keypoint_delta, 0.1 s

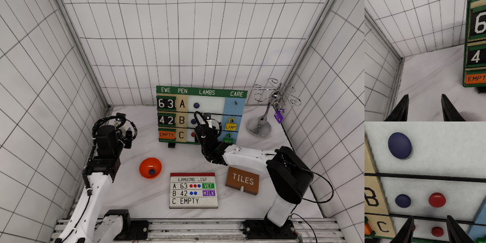R 105 698 558, 1 35 94, 100 -2 -1, 45. L -258 619 481, -4 38 92, 97 22 -4, 43. Camera 885, 0 76 65, 100 1 0

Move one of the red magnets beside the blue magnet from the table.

R504501508512492507521493496 L481517480518498496506526492
